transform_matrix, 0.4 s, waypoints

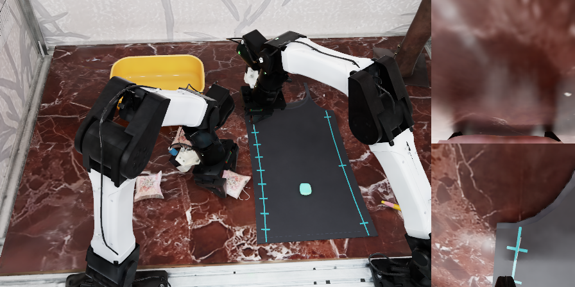R 407 -6 35, 6 18 -98, 14 -98 -17, 1. L 240 74 15, -15 -34 -93, 92 -40 -1, 63. Camera -315 130 883, 61 -3 -79, -5 -100 0
right matrix: 0.989 0.136 0.060 0.407 0.123 -0.975 0.183 -0.006 0.084 -0.174 -0.981 0.035; gripper: 0.001
left matrix: 0.366 0.918 -0.155 0.240 0.853 -0.397 -0.340 0.074 -0.373 -0.008 -0.928 0.015; gripper: 0.063

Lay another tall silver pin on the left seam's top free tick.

right matrix: 0.992 0.121 0.027 0.400 0.115 -0.980 0.164 -0.010 0.047 -0.160 -0.986 0.023; gripper: 0.000
left matrix: 0.365 0.918 -0.156 0.240 0.852 -0.397 -0.341 0.074 -0.375 -0.008 -0.927 0.015; gripper: 0.042
